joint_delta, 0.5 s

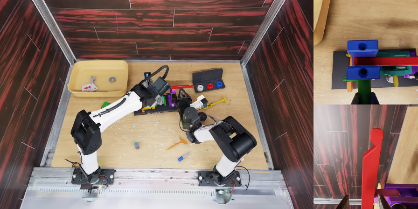R joints 35 98 29 70 28 88, 389 -124 173, 99 13 0, 1 -3 -100, 35. L joints -48 107 94 -52 -29 -47, 365 38 176, 61 7 -79, 12 -99 0, 14. Camera -137 -15 981, 49 2 -87, 2 -100 -1

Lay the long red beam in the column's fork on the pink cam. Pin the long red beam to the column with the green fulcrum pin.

R500501501496499501499 L548381313721634472486
